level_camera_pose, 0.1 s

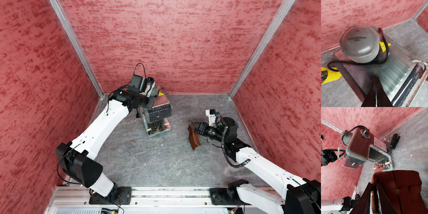R 181 596 366, -73 32 61, 57 78 27, 10. L -55 510 462, 29 73 62, 91 0 -42, 0. Camera 798, 1 77 64, 100 -1 0
R545649342427532561557578527010 L486627365529573562591500458000

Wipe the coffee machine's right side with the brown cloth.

R546638348417512554537586537000 L485634363525580555591500458000
